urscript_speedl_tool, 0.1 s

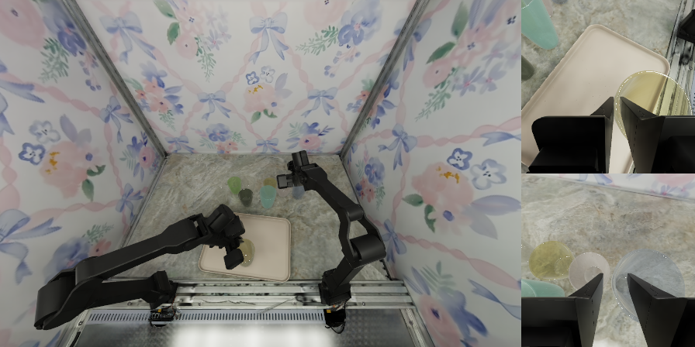R 165 654 485, -2 83 56, 99 -6 13, 28. L -73 656 204, 54 83 15, 38 -7 -92, 5. Camera 795, 0 78 63, 100 0 0

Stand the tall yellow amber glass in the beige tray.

speedl(in_tool([-0.010, -0.005, 0.014, 0.03, -0.02, 0.02]), a=5) # right
rq_move(255) # right
speedl(in_tool([-0.008, 0.002, 0.003, 0.02, 0.01, -0.04]), a=5) # left
rq_move(173) # left
